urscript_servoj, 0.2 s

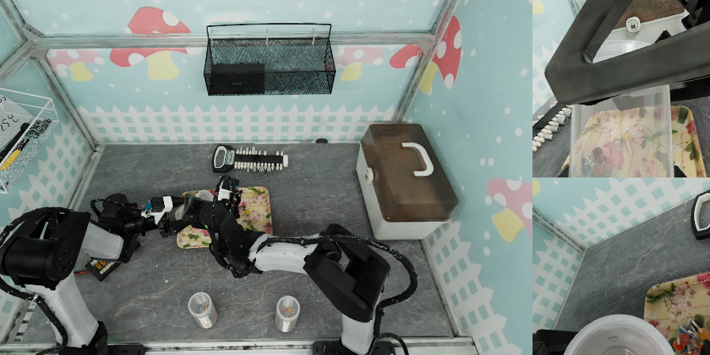R joints 56 104 58 28 25 50, 349 76 181, 84 47 -27, 20 -74 -64, 88. L joints -6 108 33 69 66 21, 347 116 139, 31 -95 -5, -92 -29 -26, 53. Camera -123 -80 864, 63 -2 -78, -2 -100 1
servoj([0.9796, 1.8068, 1.0123, 0.4930, 0.4334, 0.8649]) # right
rq_move(13) # right
servoj([-0.1036, 1.8788, 0.5695, 1.2064, 1.1567, 0.3594]) # left
rq_move(108) # left

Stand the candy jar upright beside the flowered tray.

servoj([0.9799, 1.8068, 1.0123, 0.4930, 0.4334, 0.8661]) # right
rq_move(124) # right
rq_move(218) # left
